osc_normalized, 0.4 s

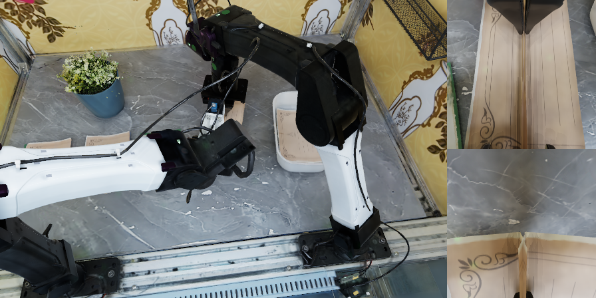R 344 -70 123, -1 0 -100, -27 -96 1, 2. L 224 -32 144, 67 -18 -72, -28 -96 -2, 36. Camera -115 -13 702, 51 -6 -86, -12 -99 0

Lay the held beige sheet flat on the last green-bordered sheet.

[0.000, -0.005, 0.004, -0.003, 0.000, -0.002, 1.00, 0.074, -0.013, -0.139, 0.046, 0.043, 0.002, 0.23]
